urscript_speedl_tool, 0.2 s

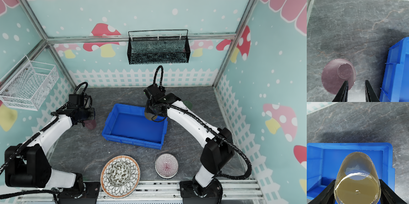R -1 654 482, -16 83 53, 96 26 -12, 63. L -382 727 504, -5 80 59, 99 -2 10, 24. Camera 880, -1 77 63, 100 1 0

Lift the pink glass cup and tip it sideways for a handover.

speedl(in_tool([-0.004, 0.002, 0.013, -0.06, -0.04, -0.02]), a=5) # right
rq_move(99) # right
speedl(in_tool([-0.013, 0.001, 0.027, 0.00, -0.08, 0.00]), a=5) # left
rq_move(191) # left
